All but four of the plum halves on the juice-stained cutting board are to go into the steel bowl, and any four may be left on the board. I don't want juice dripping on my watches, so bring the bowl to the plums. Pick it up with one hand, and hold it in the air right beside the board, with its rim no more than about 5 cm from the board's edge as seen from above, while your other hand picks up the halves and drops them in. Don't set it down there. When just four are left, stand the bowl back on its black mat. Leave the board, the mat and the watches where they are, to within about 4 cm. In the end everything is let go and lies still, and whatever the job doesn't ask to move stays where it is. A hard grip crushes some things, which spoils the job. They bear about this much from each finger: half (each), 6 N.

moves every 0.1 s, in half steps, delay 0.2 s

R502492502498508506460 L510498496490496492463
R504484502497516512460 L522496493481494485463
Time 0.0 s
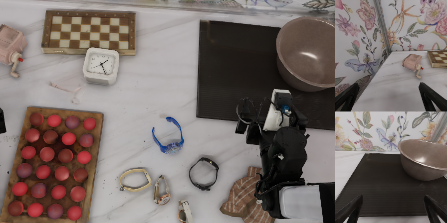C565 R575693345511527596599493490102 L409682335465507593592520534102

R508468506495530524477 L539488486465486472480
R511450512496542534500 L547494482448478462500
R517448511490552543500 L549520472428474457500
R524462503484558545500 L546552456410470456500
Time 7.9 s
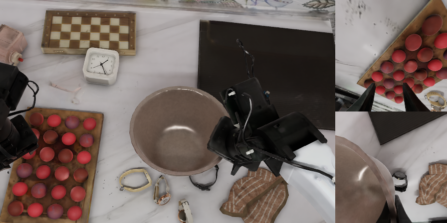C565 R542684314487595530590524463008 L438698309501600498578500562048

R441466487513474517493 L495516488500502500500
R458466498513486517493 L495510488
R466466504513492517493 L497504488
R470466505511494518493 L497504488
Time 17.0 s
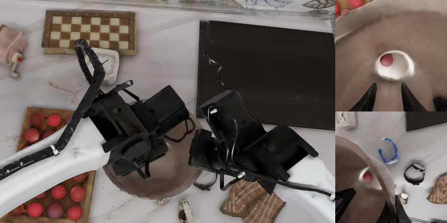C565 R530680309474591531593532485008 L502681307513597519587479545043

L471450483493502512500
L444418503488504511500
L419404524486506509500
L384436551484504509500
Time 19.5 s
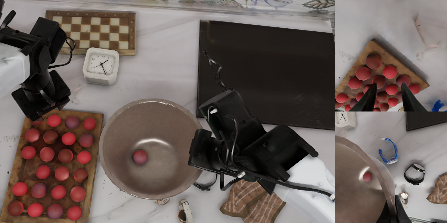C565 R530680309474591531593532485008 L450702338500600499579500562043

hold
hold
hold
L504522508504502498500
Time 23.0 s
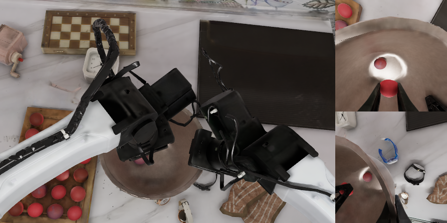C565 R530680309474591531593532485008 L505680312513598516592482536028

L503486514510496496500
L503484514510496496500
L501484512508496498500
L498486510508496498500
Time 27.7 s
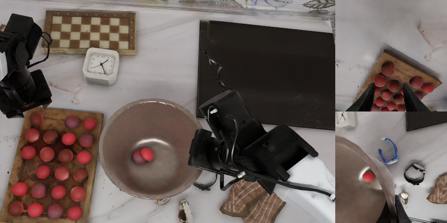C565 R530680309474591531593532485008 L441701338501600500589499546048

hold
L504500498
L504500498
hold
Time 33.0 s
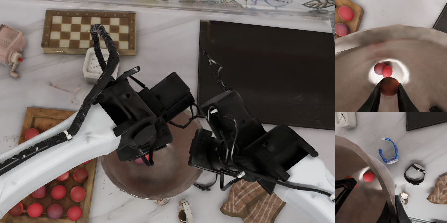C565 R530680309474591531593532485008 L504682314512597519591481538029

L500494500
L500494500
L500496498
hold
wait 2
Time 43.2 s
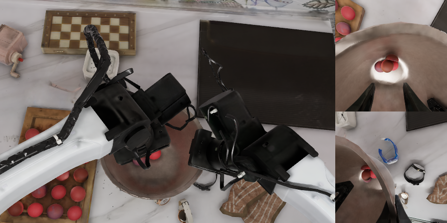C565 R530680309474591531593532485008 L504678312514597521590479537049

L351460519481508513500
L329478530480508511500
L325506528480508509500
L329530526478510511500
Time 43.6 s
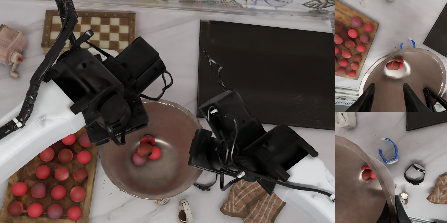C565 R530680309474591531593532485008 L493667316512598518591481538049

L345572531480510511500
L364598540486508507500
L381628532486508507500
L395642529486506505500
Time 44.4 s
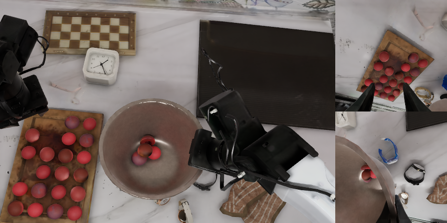C565 R530680309474591531593532485008 L443688328502600505589496546049

L491558482488500501500
L495540484490500500500
L495530488490500500500
L495528488490500500500
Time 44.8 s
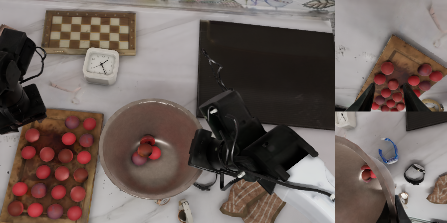C565 R530680309474591531593532485008 L440698329502600502589498546049

L495528486490500500500
L495528486490500500500
L495526486490500500500
L496518490492500500500
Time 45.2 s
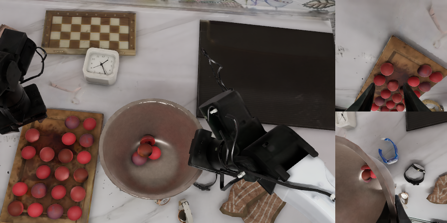C565 R530680309474591531593532485008 L440699329501600502589498546049

L498508496
hold
hold
hold
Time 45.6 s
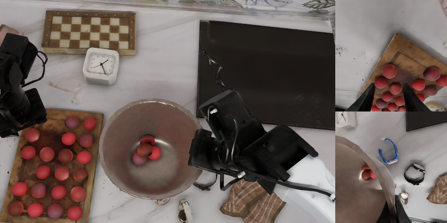C565 R530680309474591531593532485008 L439702328501600499589500547049

L502524508504500498500
L505548518510500498500
L505556512506500498500
L502552508504500498500
L502530506502500500500
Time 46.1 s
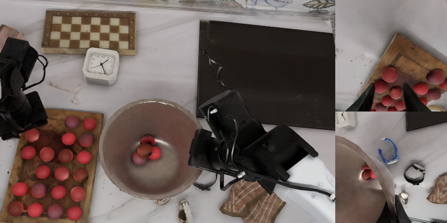C565 R530680309474591531593532485008 L439704327501600499589500546049

L502514502
L502504504502500500478
L502502504500500500478
L500500502500500500487
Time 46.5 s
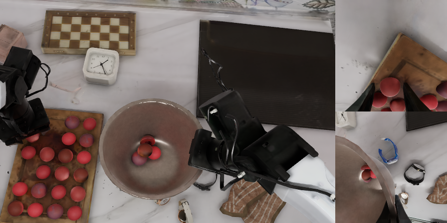C565 R530680309474591531593532485008 L439711327501600498589500546045

hold
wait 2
L498478490494500502500
L495454476488500503500
L503412474490498502500
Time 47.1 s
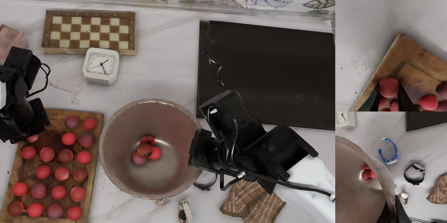C565 R530680309474591531593532485008 L439711327502600498589500546029

L513376475494498500500
L543342474504498498500
L571320467510496494500
L596318459514496493500
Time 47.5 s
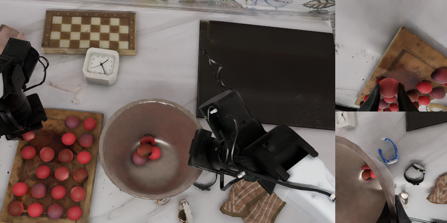C565 R530680309474591531593532485008 L440702326501600494588502547029

L606328455514494493500
L624362456516492491500
L642392457520490489500
L660430458522490489500
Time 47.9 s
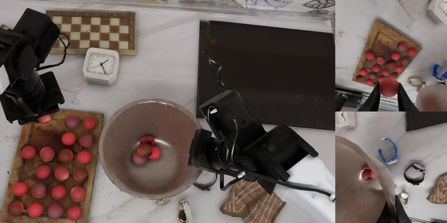C565 R530680309474591531593532485008 L453678325504600503590495544029

L671456464523488487500
L673490472523490487500
L675514480523492487500
L638544498521494485500
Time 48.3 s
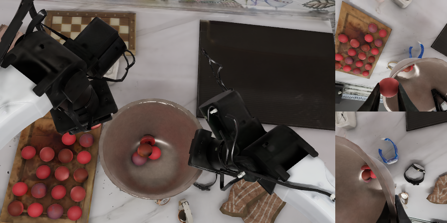C565 R530680309474591531593532485008 L483665316512598513591484539029

L605562515521496483500
L543564512514494491500
L504558504506494502500
L500528502506496502500
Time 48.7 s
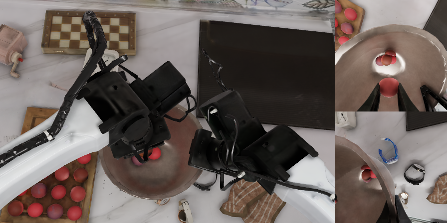C565 R530680309474591531593532485008 L503675311515597517591479536029

L504504504508498500500
L508490508508498496500
L508488506508498498500
L506488504508498498500
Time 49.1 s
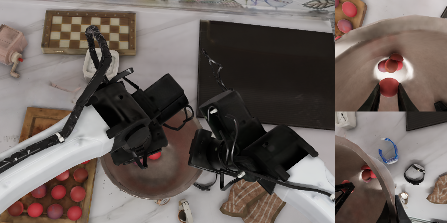C565 R530680309474591531593532485008 L502682311513598516591482537029

L506490504508498498500
L504490504506498498500
L502490502
L502492500
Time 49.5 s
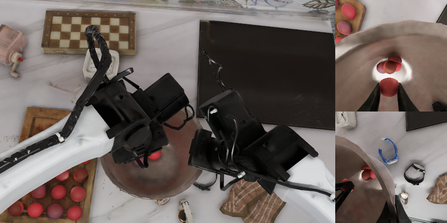C565 R530680309474591531593532485008 L503682312513597518591481537029

L502492498
L500492500
L500492500
L500492500
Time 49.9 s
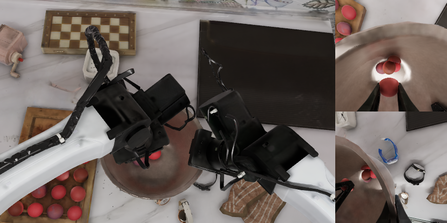C565 R530680309474591531593532485008 L503681312513597519591481538029

L500492500
L500492500
L500494500
L500496500
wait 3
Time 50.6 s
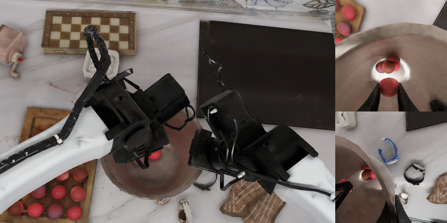C565 R530680309474591531593532485008 L503681312514597520590480537029

L500500500500500500521
L500500500500500500521
L500500500500500500513
hold
hold
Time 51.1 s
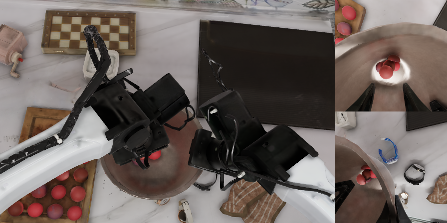C565 R530680309474591531593532485008 L503681312514597520590480537049

hold
L486474491494500506500
L471448481491502512500
L436422505486500511500
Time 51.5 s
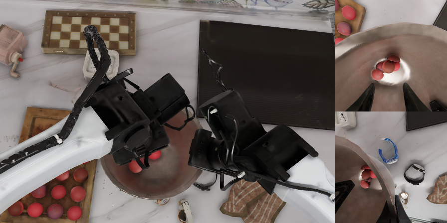C565 R530680309474591531593532485008 L503681312514597520590480537049

L401422525481500513500
L365462558477494513500
L348496579474490511500
L358556585474488511500
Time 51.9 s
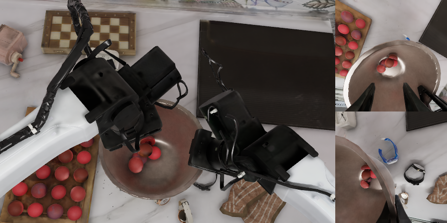C565 R530680309474591531593532485008 L496666317514597520589479540049

L378592590478488507500
L409644572476486509500
L431682555472484509500
L460682544478488505500
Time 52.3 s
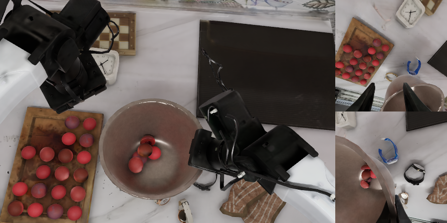C565 R530680309474591531593532485008 L471668332507599514584486553049

L476662545488490501500
L487620523490494500500
L490592498486498501500
L493562488486500501500
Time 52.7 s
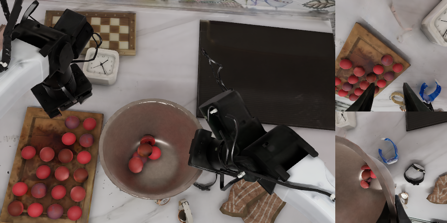C565 R530680309474591531593532485008 L462692337502600504580496560049

L493548488486500501500
L496538490488500501500
L496538490488500501500
L494538490488500501500
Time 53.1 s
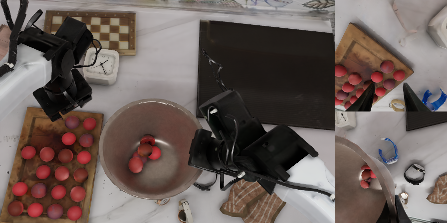C565 R530680309474591531593532485008 L462697338501600504579497561049

L494538490488500501500
L494534490488500501500
L496520492492500500500
L500506496
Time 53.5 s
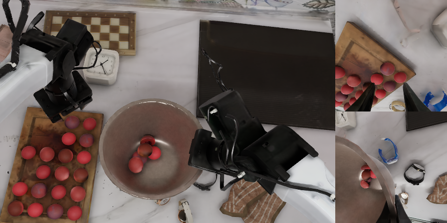C565 R530680309474591531593532485008 L462699338501600502579498561049

hold
hold
hold
hold
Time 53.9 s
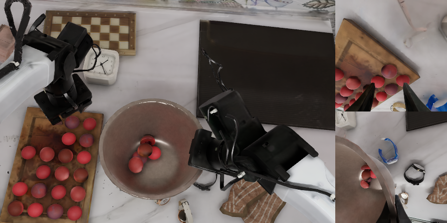C565 R530680309474591531593532485008 L461702337501600498579500561049

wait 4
L502522508504500498500
L505546518510500498500
L505556512506500498500
L502552510504500498500
L502534508502500500500
L500524502
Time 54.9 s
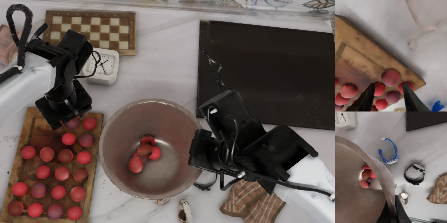C565 R530680309474591531593532485008 L461708336501600498579500561049

L500514504500500500480
L500510504500500500480
L502506506500500500488
L502506506
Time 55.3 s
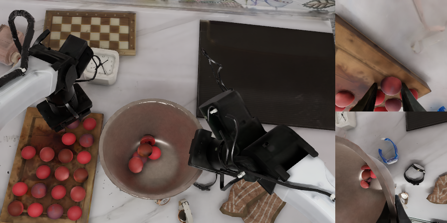C565 R530680309474591531593532485008 L461711336501600498579500561036

L502506506
L502506506
L498484494496500502500
L493462482492500504500
L495424480492500504500
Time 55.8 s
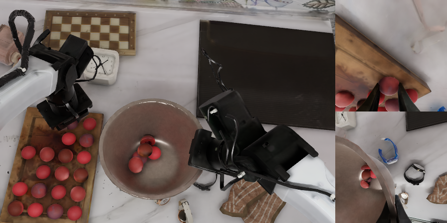C565 R530680309474591531593532485008 L461711336501600498579500561030

L497388478494500502500
L513354473502502500500
L526332463508504498500
L542318452512506495500
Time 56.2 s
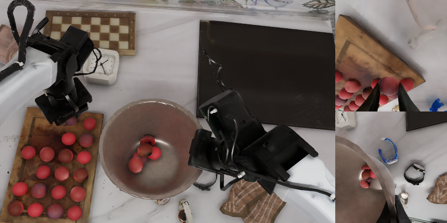C565 R530680309474591531593532485008 L461703336500600495579503561030

L556312445516504493500
L579340438520500491500
L595368431520498491500
L619408426522496489500
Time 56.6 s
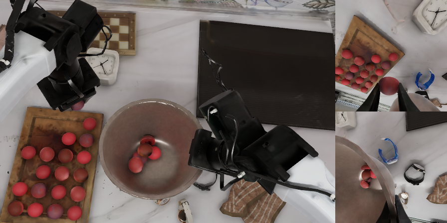C565 R530680309474591531593532485008 L468682335503600502582496558030

L633434432527496487500
L635470436527496487500
L636490446531496483500
L599522471525496483500
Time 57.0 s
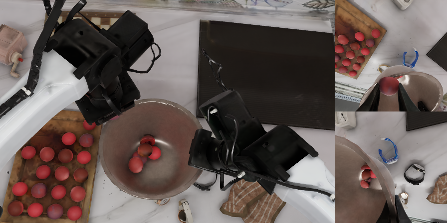C565 R530680309474591531593532485008 L491669323509599511584486552030

L564548491521496483500
L518544499514496491500
L492522500510494496500
L496486502512496493500
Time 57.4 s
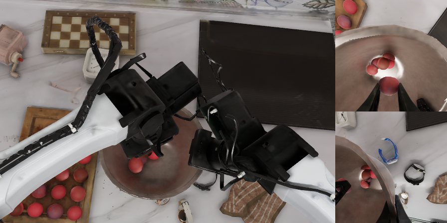C565 R530680309474591531593532485008 L506680313511598515586483548030

L498466502512496491500
L500460504512496491500
L500460502512496491500
L498462502512496493500
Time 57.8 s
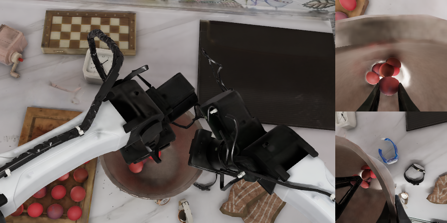C565 R530680309474591531593532485008 L505685313510598515586484548030

L498462502512498493500
L498466502510498494500
L498480500506498496500
hold
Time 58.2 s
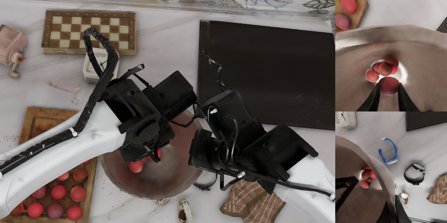C565 R530680309474591531593532485008 L505683314511598517585482549030

L500508498
L500508500
L502506500
L502506500
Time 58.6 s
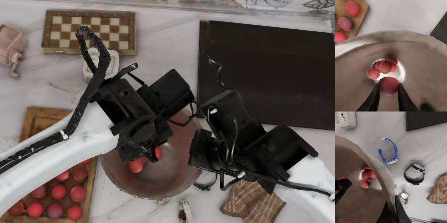C565 R530680309474591531593532485008 L504680314513597520584479549030

L502506500
L500506500
L500506500
L500506500
L500504500
L500504500
L500504500
L502504500
L502504498
L500504500
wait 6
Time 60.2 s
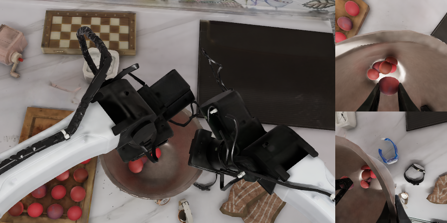C565 R530680309474591531593532485008 L504680314512597520584479550030

L502500498500500500517
L500500500500500500517
L500500500500500500510
hold
hold
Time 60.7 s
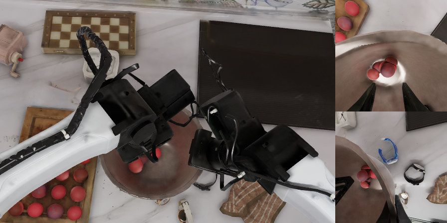C565 R530680309474591531593532485008 L504680314512597520584479550046

hold
L485474489494502506500
L469448479491502512500
L433420485486500509500
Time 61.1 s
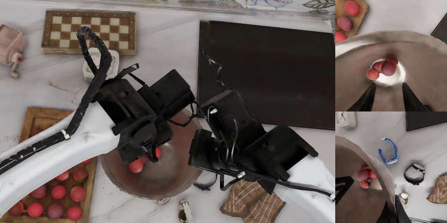C565 R530680309474591531593532485008 L504680314512597520584479550046

L395406489486500507500
L352434499484496505500
L326446508486492503500
L332490512490490498500
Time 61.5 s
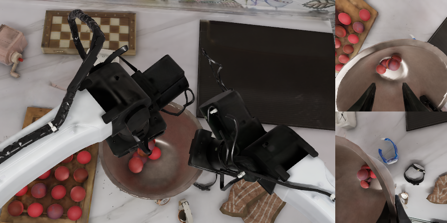C565 R530680309474591531593532485008 L497672314508599515585485551046

L349534517492490498500
L392594511490488500500
L429630515490486498500
L469628519498488496500
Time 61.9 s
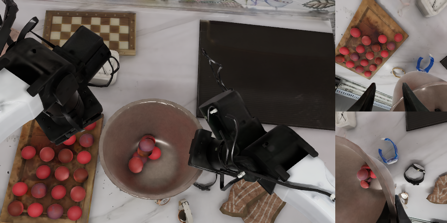C565 R530680309474591531593532485008 L471672317505599509579491560046

L489612531506492492500
L497580520504494494500
L492560500496496498500
L494530496
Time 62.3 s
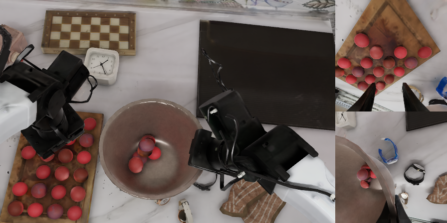C565 R530680309474591531593532485008 L460696316500600501574499567046

L496510498
hold
hold
L496500498
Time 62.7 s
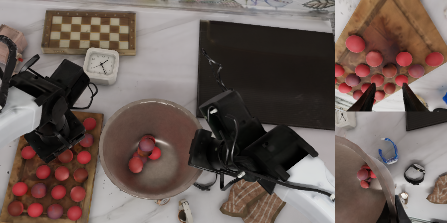C565 R530680309474591531593532485008 L460701316500600499574501567046

L496500498
L496500498
hold
hold
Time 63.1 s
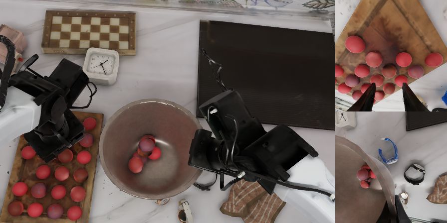C565 R530680309474591531593532485008 L459701317501600499574500568046

hold
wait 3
L506522508504500498500
L513546515510500496500
L508556510506500498500
